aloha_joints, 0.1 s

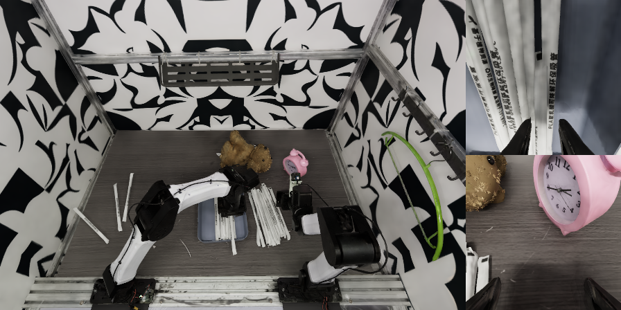R joints 3 89 19 34 4 1, 352 -297 31, 81 -3 -59, -1 -100 3, 84. L joints -53 132 109 -66 0 -58, 257 -52 30, -1 2 -100, 7 -100 -2, 26. Camera -144 -61 894, 63 0 -78, 0 -100 -1
[-0.919, 2.301, 1.896, -1.147, -0.007, -1.009, 0.31, 0.053, 1.556, 0.332, 0.601, 0.076, 0.020, 1.00]

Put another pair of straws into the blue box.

[-0.908, 2.266, 1.950, -1.233, -0.003, -1.001, 0.37, 0.053, 1.556, 0.332, 0.601, 0.076, 0.020, 1.00]
